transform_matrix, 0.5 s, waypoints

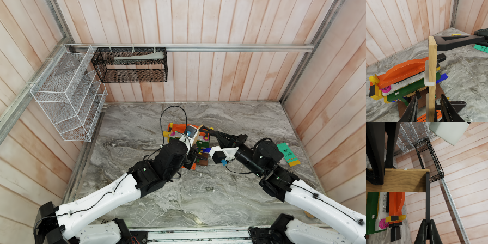R 284 -66 312, 75 67 -2, 28 -28 92, 5. L 272 31 270, 78 -47 -41, -55 -83 -9, 30. Camera -123 71 887, 63 -2 -78, -2 -100 0
right matrix: -0.605 0.279 0.745 0.284 0.689 -0.285 0.666 -0.066 0.398 0.917 -0.020 0.312; gripper: 0.005
left matrix: 0.295 -0.548 0.783 0.272 -0.293 -0.832 -0.471 0.031 0.909 -0.090 -0.406 0.270; gripper: 0.030

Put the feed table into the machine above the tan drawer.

right matrix: -0.605 0.280 0.745 0.284 0.690 -0.283 0.666 -0.067 0.398 0.917 -0.022 0.311; gripper: 0.000
left matrix: 0.275 -0.560 0.781 0.274 -0.283 -0.824 -0.491 0.027 0.919 -0.086 -0.385 0.273
